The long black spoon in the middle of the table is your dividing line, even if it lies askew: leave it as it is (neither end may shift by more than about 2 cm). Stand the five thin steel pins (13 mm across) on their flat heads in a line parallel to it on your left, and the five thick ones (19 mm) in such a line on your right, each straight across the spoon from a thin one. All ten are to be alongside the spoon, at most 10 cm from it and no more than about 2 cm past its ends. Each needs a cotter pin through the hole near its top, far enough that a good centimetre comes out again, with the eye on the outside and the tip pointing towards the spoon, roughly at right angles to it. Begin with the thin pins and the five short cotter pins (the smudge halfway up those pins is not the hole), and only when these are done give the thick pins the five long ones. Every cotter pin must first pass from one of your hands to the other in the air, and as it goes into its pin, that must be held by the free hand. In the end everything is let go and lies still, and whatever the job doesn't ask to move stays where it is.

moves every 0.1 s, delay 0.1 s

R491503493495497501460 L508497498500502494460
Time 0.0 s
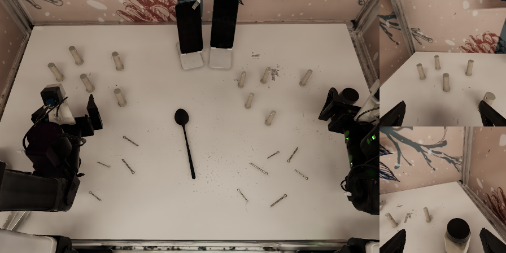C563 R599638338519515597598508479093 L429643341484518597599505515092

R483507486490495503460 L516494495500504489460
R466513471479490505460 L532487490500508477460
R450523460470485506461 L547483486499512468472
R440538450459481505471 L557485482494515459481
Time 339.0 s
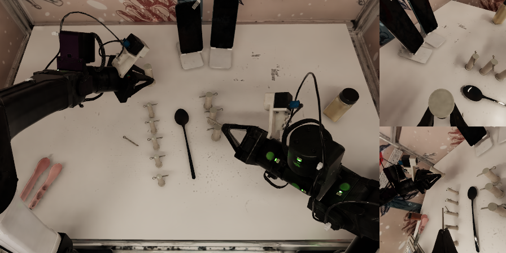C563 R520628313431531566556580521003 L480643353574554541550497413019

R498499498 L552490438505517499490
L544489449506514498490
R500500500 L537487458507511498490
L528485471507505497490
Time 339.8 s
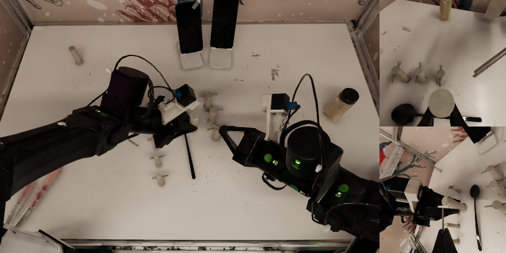C563 R519628311430531564555580522003 L506646322582555518525496403019

R502501502 L503482502506496496490
R502501501 L499483505505496496490
R501501501 L498483505505497497490
L498484504505497497490
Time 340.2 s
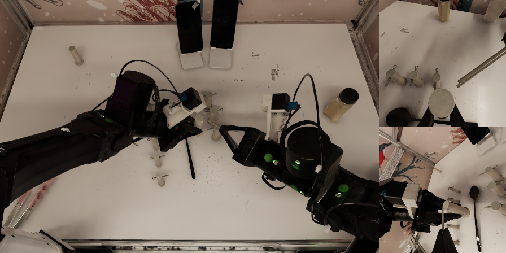C563 R519628312431531565556580522003 L508645321581555520526497403019

L498484504505497497490
L499486503505498497490
L499491503503499498490
L500497502
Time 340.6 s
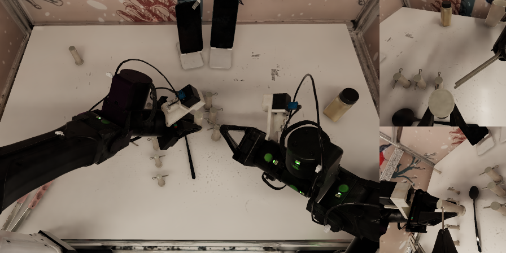C563 R519628312431531566556580521003 L508641321582552523527500404019

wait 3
R499500498
R497499497
R497500498
R498500501
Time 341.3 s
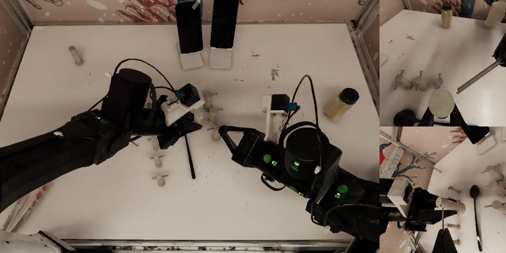C563 R518628311431531565556580521003 L508641321583551524527500404019

R500499503
R500498503
R500497503
R500497503
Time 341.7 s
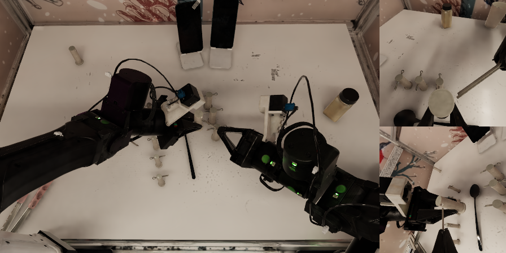C563 R518629311431531565556580521003 L508641321583551524527500404019

R500498503
R500497503
R500498503
R500499503
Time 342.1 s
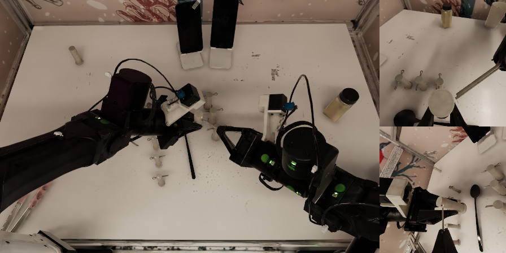C563 R517628311431531565556580521003 L508641321583551524527500404019

R500499502
R499498501
R499497501
R499498501
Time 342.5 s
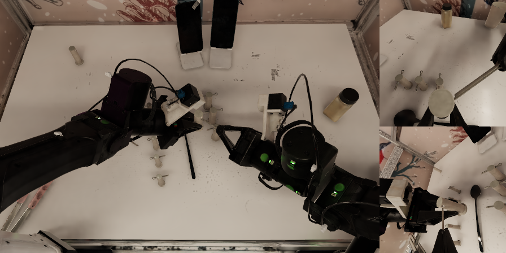C563 R517628312431531565556580521003 L508641321583551524528500404019

R500498501
R499498501
R499498501
R499498502
R499499502
R498500502
R498499501
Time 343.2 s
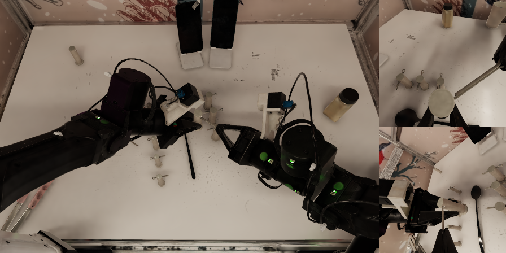C563 R517628312431531565556580521003 L508641322582551524528500404019

R498499501
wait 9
L501499499
hold
R504499497
R508499494
R512500495
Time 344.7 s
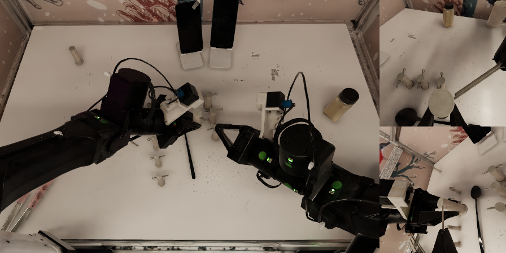C563 R517628312431531565556580521003 L507641322582552525529500404019

R515502496
R513504497
R508507495 L498502501
R503514490497498497498 L497502502
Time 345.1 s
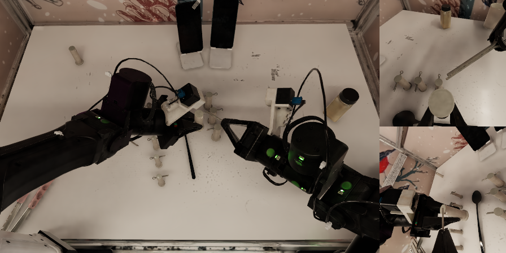C563 R520624314432527568554581522003 L508641321583551523527499404019

R502517489497498496498 L498501502
R503517490497498496498 L498501502
R502517490497498496498 L498501502
R502517490497498496498 L498501502
R502517490497498496498 L498501502
R503517490497498496498 L498501502
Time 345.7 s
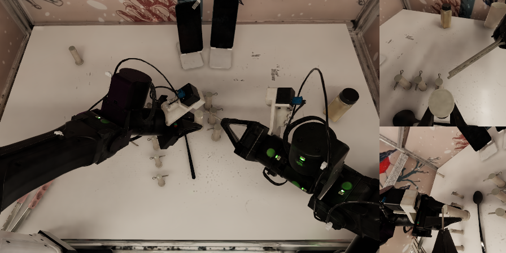C563 R519624313431527568554581522003 L508641321583551523527500404019

R503517491497499496498 L499500501
R503515492497499497498
R502510495498499497498
R503507498
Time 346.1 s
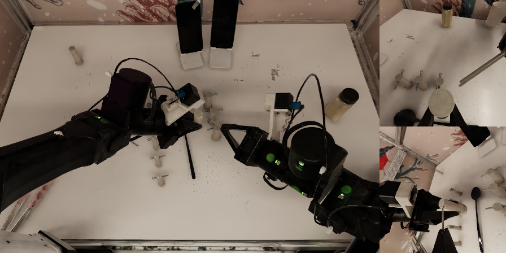C563 R520627311431529566555581522003 L508641322582551524528500404019

R502505499
R501504499
R501503500
hold
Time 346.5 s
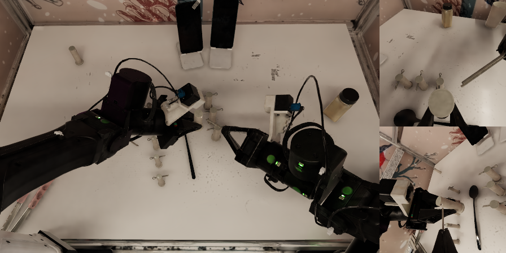C563 R520628311431530566556580521003 L508641322582551524528500404019

hold
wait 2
R497500502 L500500500
R494501503 L500501500
R494500503
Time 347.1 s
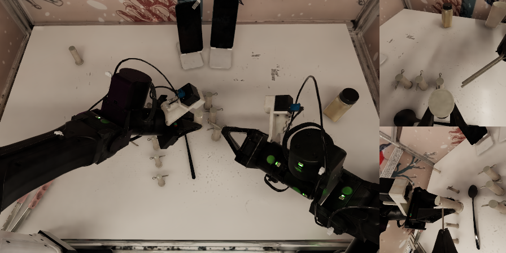C563 R520628311431531566556580521003 L508641322582551524528500404019

R495498504
R494493504
R494491504502500503498
R494491504502500503498
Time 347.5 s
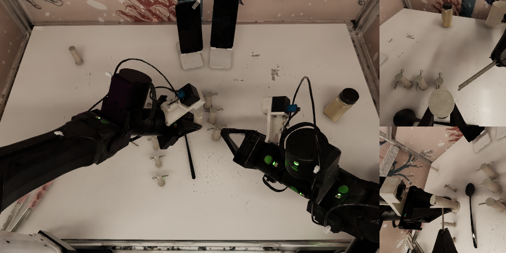C563 R520631311432534565558579519003 L508641321582552524528500404019

R494489505502500503498
R494489504502500503498
R494488504502500503498
R494487505502500504498
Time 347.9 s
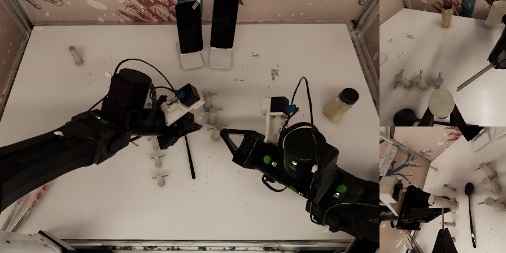C563 R520631311432535565558579519003 L508641321582552524528500404019

R494487505502500504498
R495490504502500503498
R496494502
R498497501
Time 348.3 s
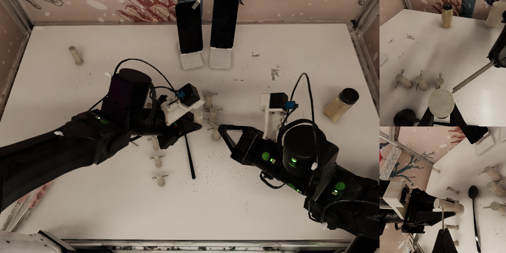C563 R518629312431532565557580521003 L508641322582551524528500404019

R498497501
R498496501
R498496501
R498496501
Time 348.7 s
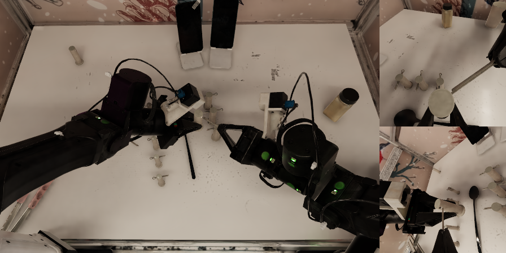C563 R518629313431531566556580521003 L508641322582551524528500404019

R498498500
R498498501
R498499501
R498499502
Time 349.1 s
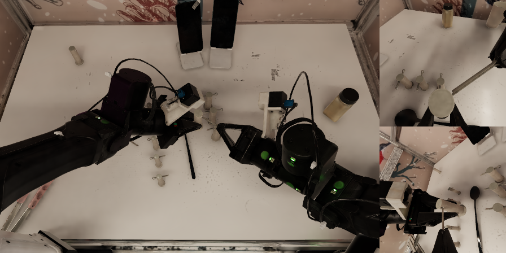C563 R518628313431531565556580521003 L508641322582551524528500404019

R498499502
R499499502
hold
hold
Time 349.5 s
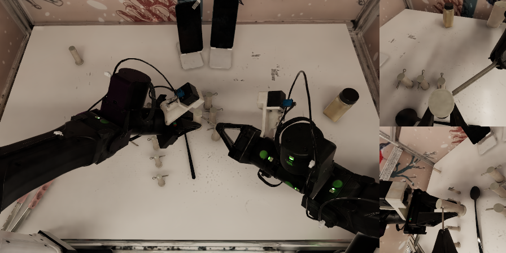C563 R517628313431532565556580521003 L508641322582551525529500404019

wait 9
R504499498
R509499495
R512500496
R515503497
R512505497 L498502501
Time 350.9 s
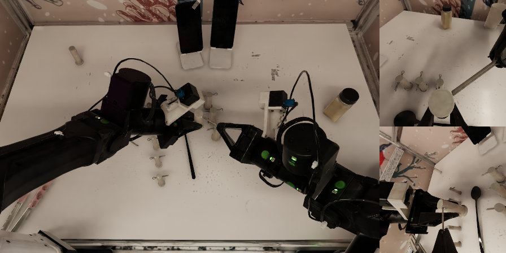C563 R518627313430531565555581521003 L508641322583550523527500404019

R509506497 L497503502
R508506497 L496503502
R507506497 L496503502
R507506496 L497503502
R507506496 L497503502
R507506496 L497503502
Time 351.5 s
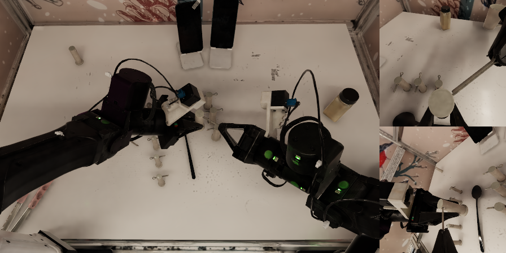C563 R518627312429530564554581522003 L509640321584550523526500404019

R508505497 L497502502
R507506497
R506509496499502498498 L501497502
R506512496499502497498 L502495503503500498490
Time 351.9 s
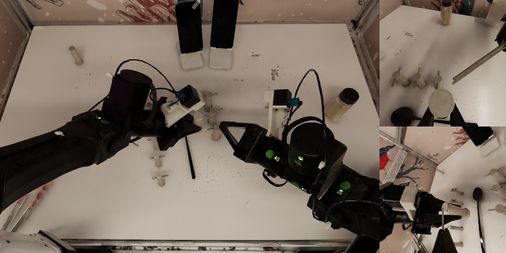C563 R519626313430528565553582522003 L508642321582553523528498404019

R505511496498501497498 L502495502503500498490
R503509497 L502495502503500498490
R501506498 L502496502
R501506498 L501497501
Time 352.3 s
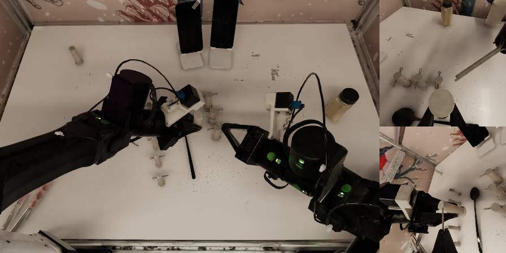C563 R520627312431529566555581521003 L508642321582552523528499404019

R501506498 L501497501
R501505498
R500503499
hold
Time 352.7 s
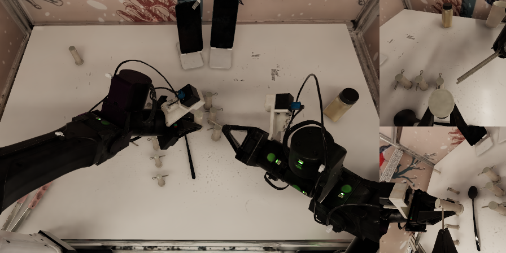C563 R520628312431531566556581520003 L508641322582551524528501404019

hold
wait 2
R496500499 L500500500
R493501499
R493501500
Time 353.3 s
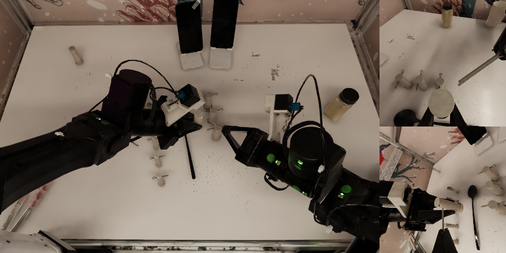C563 R520629311431531565556580520003 L508641322583551524528501404019

R495500503
R497496505
R497494505
R497493505502501502498
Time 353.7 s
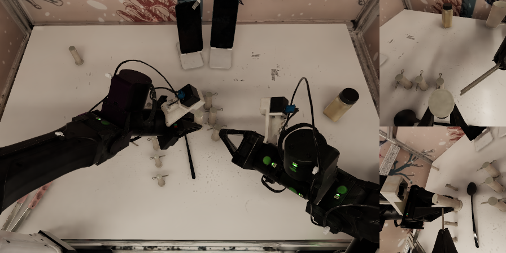C563 R519631310431533564557580520003 L508641322583551524528501404019

R497492506502501502498
R496491506502501503498
R496491506502501503498
R496490506502501503498
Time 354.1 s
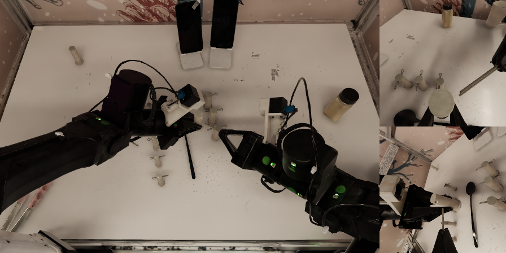C563 R519631311432534564558579519003 L508642322583551524528501404019

R496489506503501503498
R496488506503501503498
R496488506503501503498
R496488506503501503498
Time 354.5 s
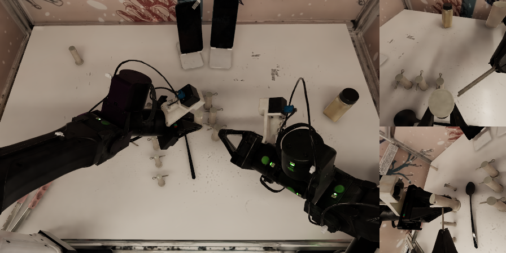C563 R519632311432534565558579519003 L508641322583551524528501404019

R496488505502501503498
R497491503
R499495501
hold
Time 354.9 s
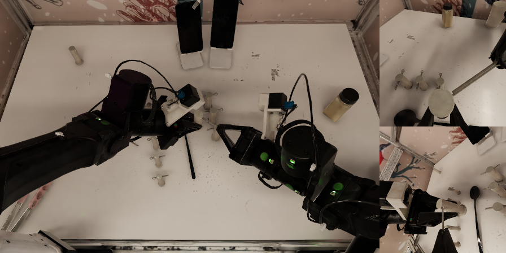C563 R518628312431531566556580521003 L508641322582551524528501404019

R499500500
R499500501
R498500501
R498501502
R499501501
hold
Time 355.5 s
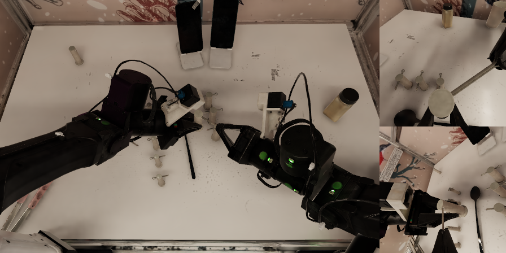C563 R517628313432531566556580521003 L508641322582551524528501404019

hold
hold
R499502500502500503498
R499505500505500506498
R499507500509500510498
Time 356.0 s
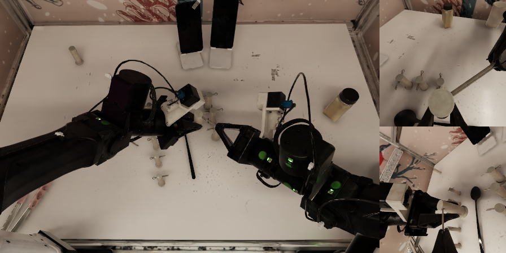C563 R517629313431530566555581521003 L508641322582551525528501404019

R500508499511500512498
R500507499512500513498
R500505500512500513498 L502498498
R500503501512500512498 L503498498
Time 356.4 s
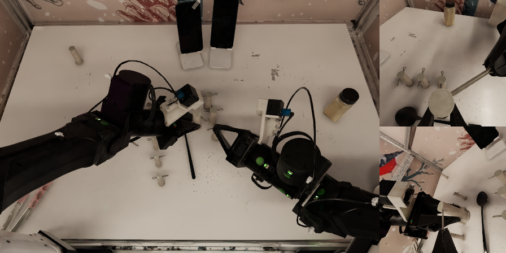C563 R515632314429513569545584531003 L507642322581552526530500405019

R500502501511500511498 L503497498
R499500502508500508498 L503497499
R499499503505500505498 L502497499
R499498503503500503498 L502497500
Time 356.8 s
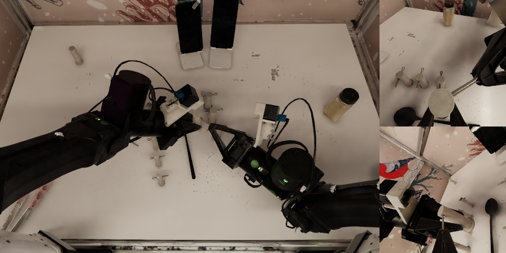C563 R514633315428502569538585537003 L507642322582552524529500404019

R499498503 L501498501
R497499504
R497501505 L499500502
R496501506 L499501501
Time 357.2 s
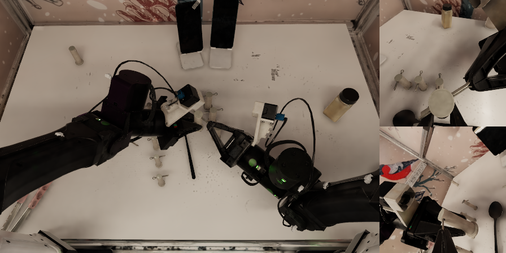C563 R513632317428499569536585539003 L508641321583550524528500404019

R497501504 L499501501
R498501503 L499501501
R499502502 L499502501
R500502501 L499502501
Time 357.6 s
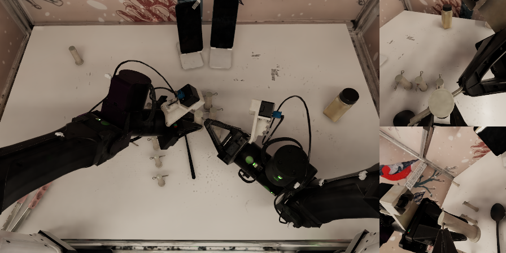C563 R511632318428498569536585539003 L508641321583550524528500404019

R500502501 L499502501
L499502501
R501502500 L499501501
R501502500 L499502501
hold
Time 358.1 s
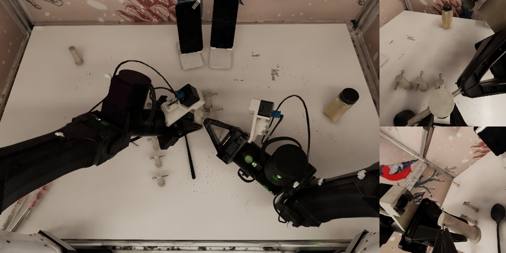C563 R511632318428498569536585539003 L508641322583550524528501404019

hold
hold
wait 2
R500501499500500500523
R500501499500500500523
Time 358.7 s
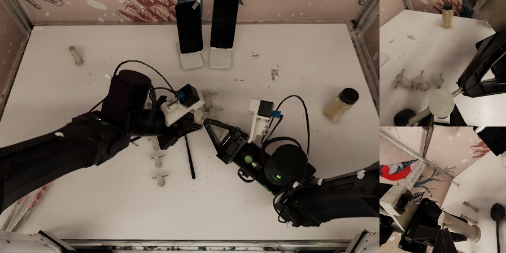C563 R511632318428498569536585539006 L508642322582551525528501404019

R500501500500500500516
R501502500
R501503500 L501498501
R500502499 L501498501
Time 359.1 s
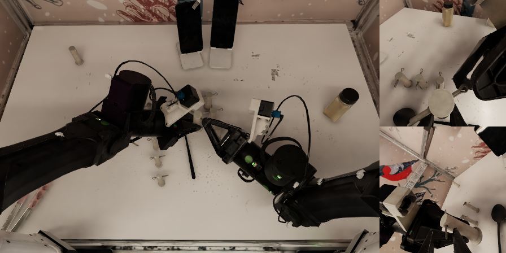C563 R511632318428498569535585540024 L508642322582552524529500404019

R500502500 L501498501
R500502500 L501498501
R503502498 L501498501
R504502496
R513503490
R520501484499500499500
R534492490495505494500 L502500499498499499490
R544482500491509490500 L503501499497497498490
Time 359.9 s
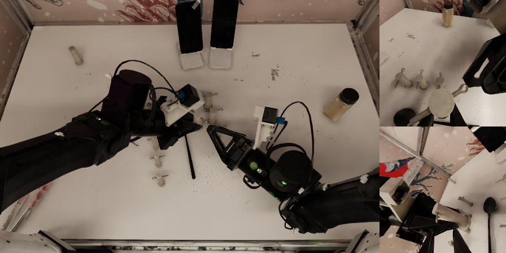C563 R515635315428502570538585537024 L508642322582552525529500404019

R550483510485513486500 L506505498495491497490
R551504513477514480500 L509510496493485497490
R536528511473511478500 L512519493492475498490
R527539506473508479500 L513525492490467499490
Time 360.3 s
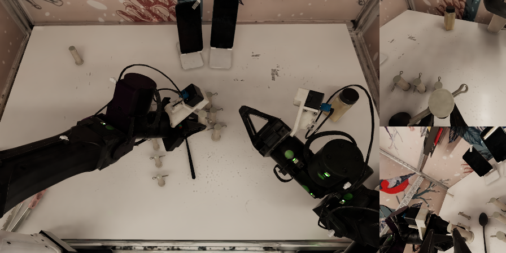C563 R531618318439505579545585529024 L511642320582550528534497406019

R515539499479504484500 L513525496493459499490
R509528497486502490500 L512523503497452498490
R505513497493500495500 L508525508500449497490
R503501499497500498500 L502527509502448497490
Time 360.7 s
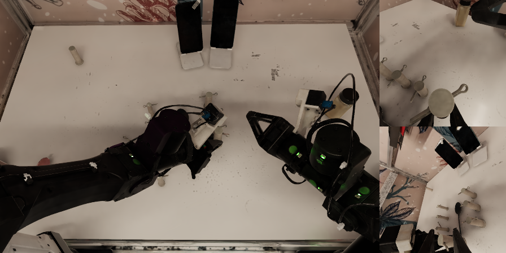C563 R535628319445529578558581510024 L521650313571554546559491419019

R502496500 L495524512504452497490
R500493500 L492517515507456497490
R500492500 L492509518508464497490
R500493500 L492507516508471498490
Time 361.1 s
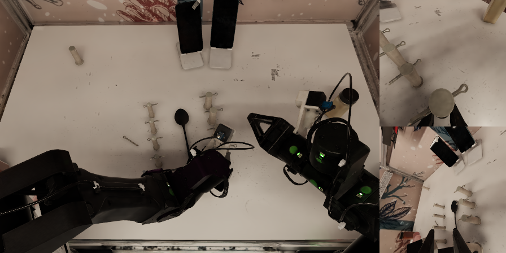C563 R536629319446532578559580508024 L525661311549555567583494445019

R500497500 L489509512506478500490
L488512509505483503490
L487514506504487504490
L488514505503490505490
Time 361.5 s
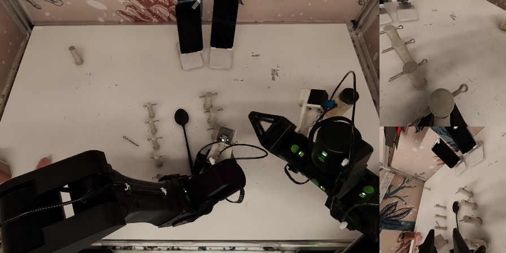C563 R536628319446531578559581508024 L526663313538552577591495459019

L487514504502492505490
L488513504502493504490
L489512504502494503490
L489511503502494502490
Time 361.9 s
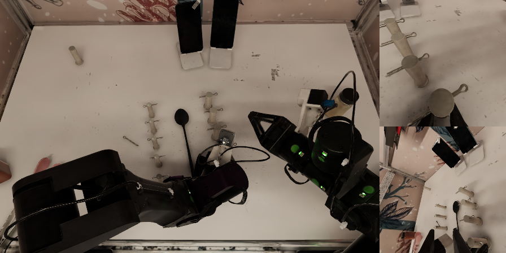C563 R536628319446531578559581509024 L525667314534553578592497461019

L490508503503495502490
L490506503503495501490
L490505503503495502490
L489505503502495502490
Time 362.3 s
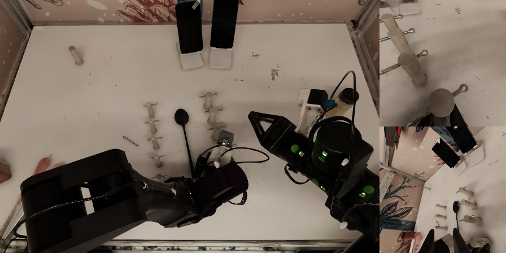C563 R536628319446531578559581509024 L526668314534552578592497462019

L488505503502495503490
L488505502502495503490
L488505502502495503490
L489505502502495503490
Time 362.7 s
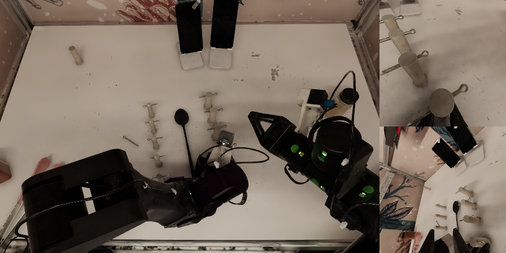C563 R536628319446531578559580509024 L526668314534552579593497462019

L490505501501496502490
L493504499
L495503499
L498502499
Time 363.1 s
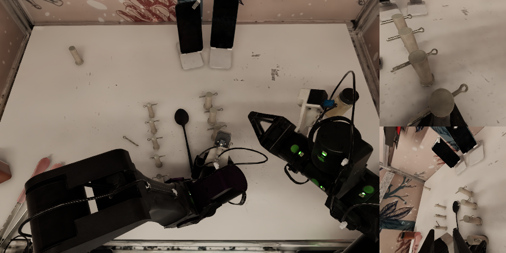C563 R536628319446531578559580509024 L523669315530551581594499466019

L499502499
L499502499
L499502499
L499502499
L500502499
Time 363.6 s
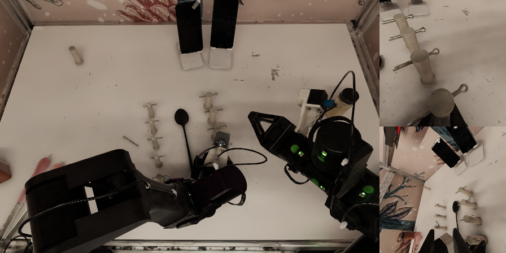C563 R536628319446531578559580509024 L523669315529551581594499466019

L500502499
L500502499
L500502499
L500502499
L500502499
L500502499499501501515
L500502499499501501515
L500502499499501501513
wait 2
